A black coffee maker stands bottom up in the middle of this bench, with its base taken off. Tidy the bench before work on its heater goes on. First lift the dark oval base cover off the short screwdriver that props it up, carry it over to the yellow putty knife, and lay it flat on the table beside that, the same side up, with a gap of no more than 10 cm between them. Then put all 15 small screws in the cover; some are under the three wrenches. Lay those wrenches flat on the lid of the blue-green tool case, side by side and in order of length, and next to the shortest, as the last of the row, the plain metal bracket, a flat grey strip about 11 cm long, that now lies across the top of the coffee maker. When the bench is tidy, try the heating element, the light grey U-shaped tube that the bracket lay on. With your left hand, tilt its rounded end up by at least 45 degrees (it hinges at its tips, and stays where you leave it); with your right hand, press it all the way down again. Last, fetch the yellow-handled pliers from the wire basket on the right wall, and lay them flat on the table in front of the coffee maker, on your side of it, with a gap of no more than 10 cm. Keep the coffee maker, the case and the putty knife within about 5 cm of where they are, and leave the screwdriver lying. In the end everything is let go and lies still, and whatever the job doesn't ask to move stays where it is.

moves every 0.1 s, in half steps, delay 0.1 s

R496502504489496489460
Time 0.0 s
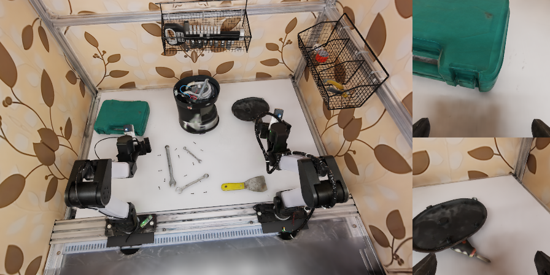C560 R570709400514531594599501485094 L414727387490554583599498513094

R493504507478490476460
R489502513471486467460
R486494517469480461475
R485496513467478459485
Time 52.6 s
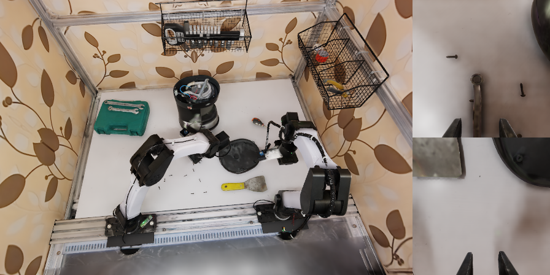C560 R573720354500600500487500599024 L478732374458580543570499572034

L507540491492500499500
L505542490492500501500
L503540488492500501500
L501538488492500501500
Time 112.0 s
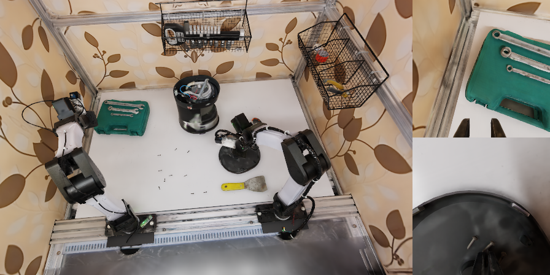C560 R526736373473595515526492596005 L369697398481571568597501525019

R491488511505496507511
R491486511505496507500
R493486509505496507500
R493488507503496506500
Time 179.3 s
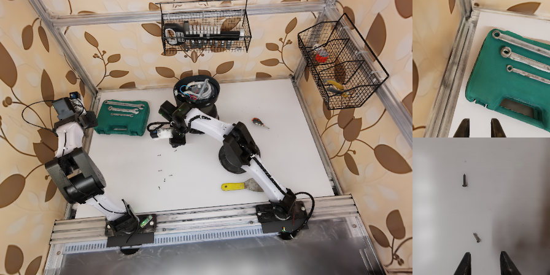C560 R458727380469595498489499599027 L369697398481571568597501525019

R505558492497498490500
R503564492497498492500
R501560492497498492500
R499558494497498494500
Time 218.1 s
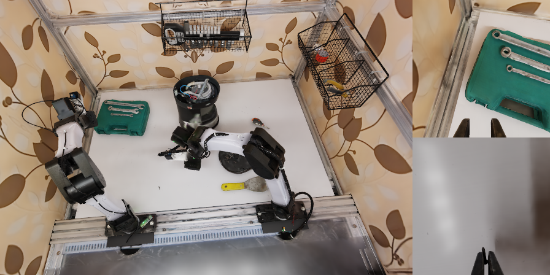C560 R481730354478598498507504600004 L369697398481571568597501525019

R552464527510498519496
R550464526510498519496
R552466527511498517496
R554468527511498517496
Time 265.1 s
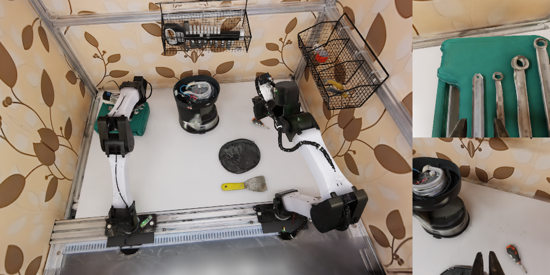C560 R542665393463550579591500542006 L392711416430570512515498599024

L547424494498544482500
L559440495496550482500
L568452500495552484500
L578456507499554484500
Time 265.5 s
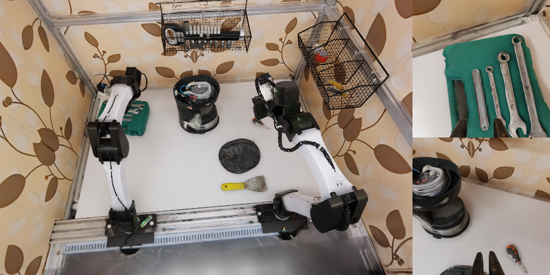C560 R542665393463550579591500542006 L398698413440577524534497594024

L579454511501554486500
L578450509503552488500
L575446511505552490500
L574444508507552491500
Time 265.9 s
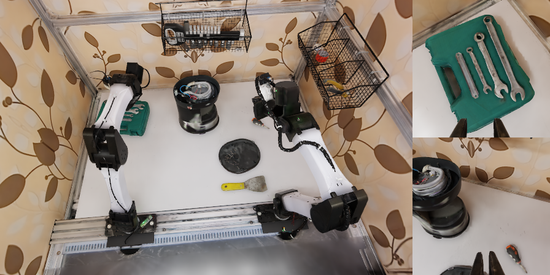C560 R542665393463550579591500542006 L409690413454581537556494583024

L574444508509552493500
L576442509511552493500
L576440509510552495500
L577440511512552497500
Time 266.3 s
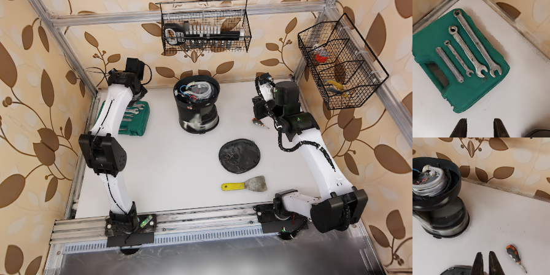C560 R542665393463550579591500542006 L420681412468582548573489567024

L577436513514550499500
L577426513516550499500
L577420513520550500500
L576418507520548500500
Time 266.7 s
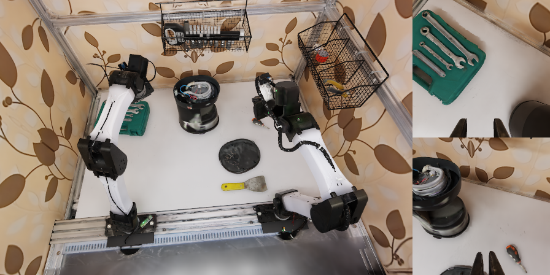C560 R542665393463550579591500542006 L429675412480581555585487551024

L580428503520548502500
L586436506520548502500
L592454506520548504500
L596462508522546504500
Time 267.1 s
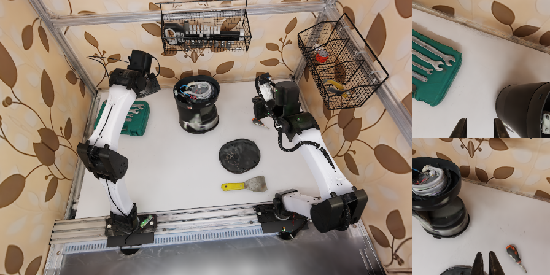C560 R542665393463550578591500542006 L442667411494578563595485527024

L597472511524546504500
L597482511526544504500
L597488515526544504500
L599488517528542502500
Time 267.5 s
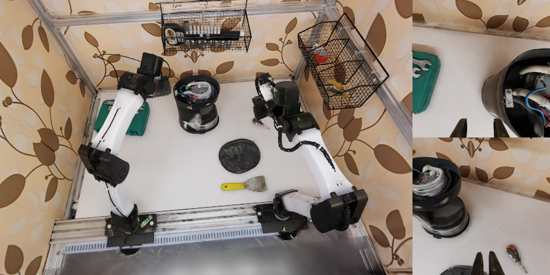C560 R542665393463550578591500542006 L456667409506575566599487505024

L601484519530542503500
L601480517532542503500
L601478517532542501500
L601476515532540501500
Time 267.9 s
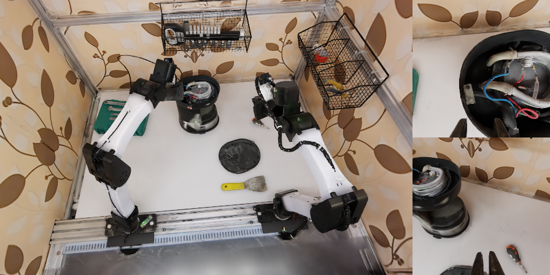C560 R542665393463550578591500542006 L470669408518571568598491484024

L601476515532540501500
L601478513532540503500
L575484517526530500500
L570494522524526500500
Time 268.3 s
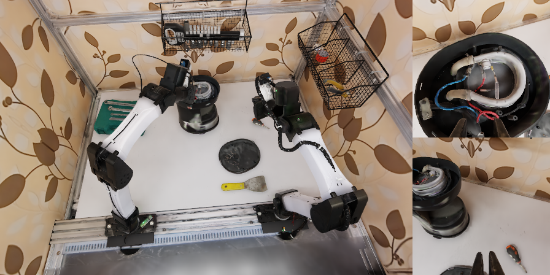C560 R542665393463550578591500542006 L482668407527566570595495468024

L566502528522524502500
L570508530520524502500
L560514527516518501500
L551514533512514499500
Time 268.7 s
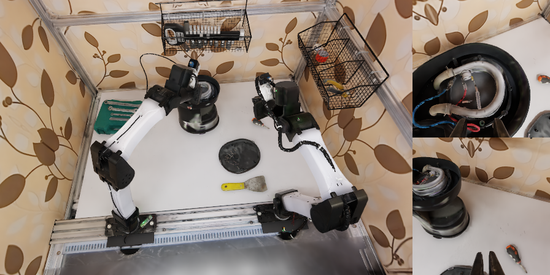C560 R542665393463550578591500542006 L489668408533562571591500458024

L541506536512508497500
L539502540512506495500
L537496539512506495500
L537492537513504493500
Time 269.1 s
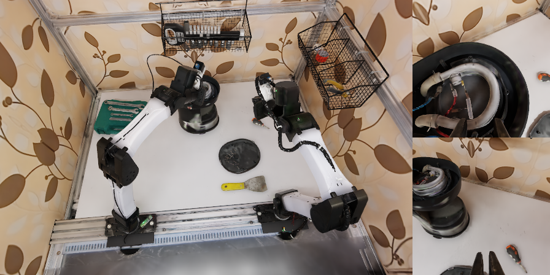C560 R542665393463550578591500542006 L492672411534563570590501456024

L535490535513504493500
L535494533513504493500
L533496531511504493500
L532494529510504495500
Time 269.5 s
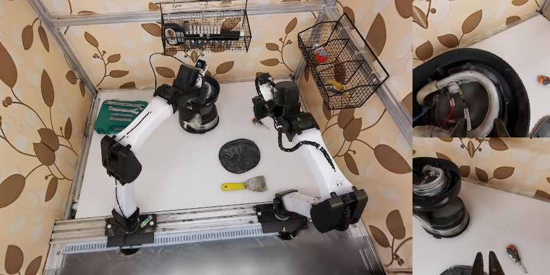C560 R542665393463550578591500542006 L493672413534562571590501456024

L528492525510504495500
L524490520510504495500
L523494518510504495500
L523494518510504495500
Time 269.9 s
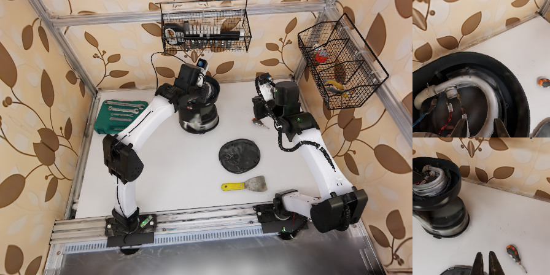C560 R542665393463550578591500542006 L494672414534562571590501456024

L523494518510504495500
L521496516508504495500
L517498514506502497500
L509498509
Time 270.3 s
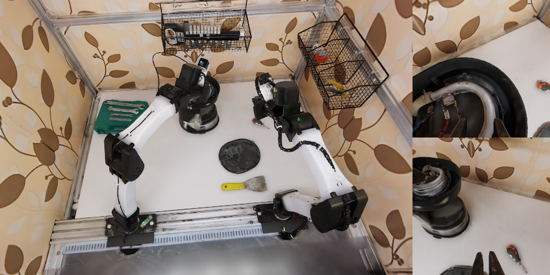C560 R542665393463550578591500542006 L496671415536559572589501455024

L504496504
L500494502
L500496500
hold
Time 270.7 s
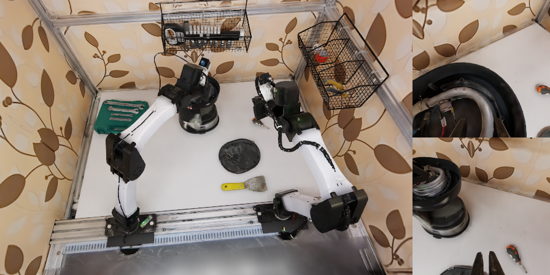C560 R542665393463550578591500542006 L497671416537558573589501454024

hold
hold
hold
hold
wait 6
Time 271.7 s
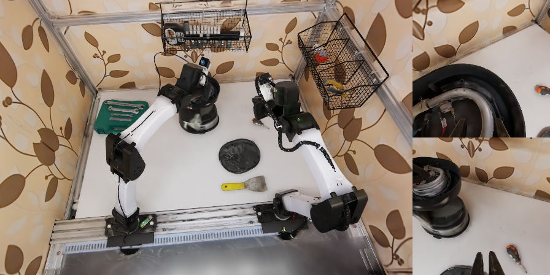C560 R542665393463550578591500542006 L497671417537557573589501454024

hold
hold
hold
hold
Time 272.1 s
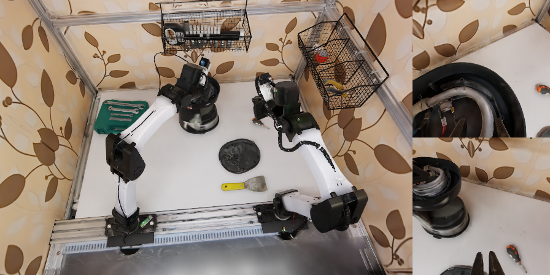C560 R542665393463550578591500542006 L497671416537558573589501454024

hold
L504508504
L507516507
L509520511
L509520511
L511524513
L511524513
L511524513502502498500
L509522511
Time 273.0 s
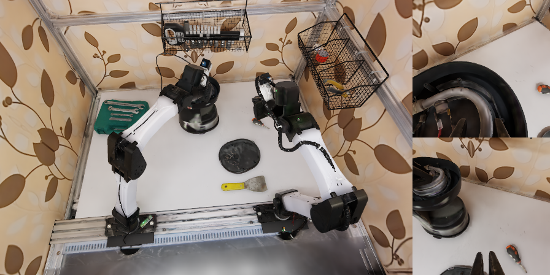C560 R542665393463550578591500542006 L498673417537558572589501454024

L509524511
L509530511
L507530511
L505530508
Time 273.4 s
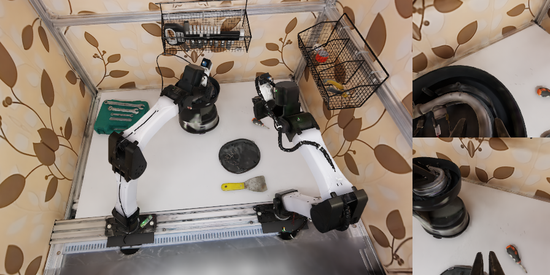C560 R542665393463550578591500542006 L499673418537557573589501454024

L505528507
L504524504
L504524504
L504524504
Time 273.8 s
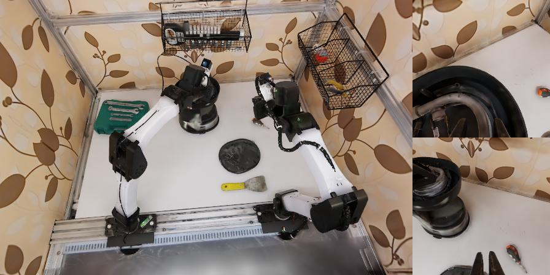C560 R542665393463550578591500542006 L499674419537557573589501454024

L504522504
L502514504
L500506502
hold
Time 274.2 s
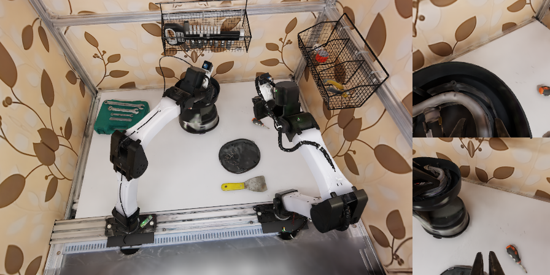C560 R542665393463550578591500542006 L500677419537558572589501454024

L498496500
L498496500
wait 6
L498498500500500500492
L498498498500500500492
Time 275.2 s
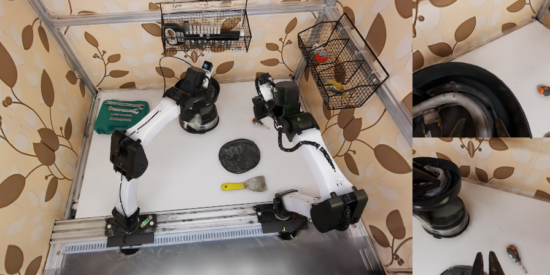C560 R542665393463550578591500542006 L500677419538558573588501453023

L500498498500500500486
L500498498498500500489
L500498498498498500489
L500500496498498498490
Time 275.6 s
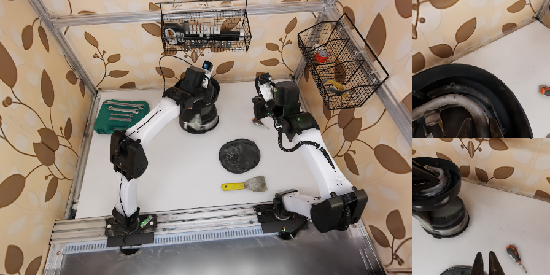C560 R542665393463550578591500542006 L500677419537557573588502453015

L500500496498498498494
L500500496498498498494
L500500496498498498494
hold
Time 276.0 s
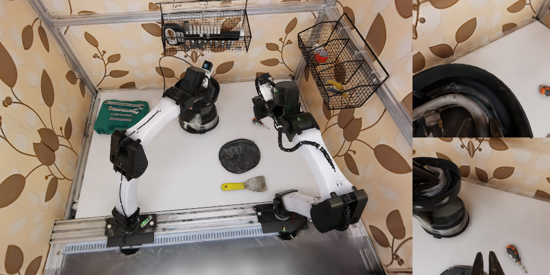C560 R542665393463550578591500542006 L500677419537557573588502453015

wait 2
L498488498491500483490
L496478500487500469490
L492468499484500454490
L494462497481502446490
L492460499481504444490
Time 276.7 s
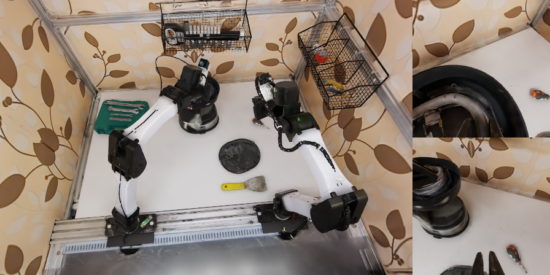C560 R542665393463550578591500542006 L499674420545555570588486454015

L490460499481504442490
L488462501481504442490
L486464501481504444490
L484466503481504444490
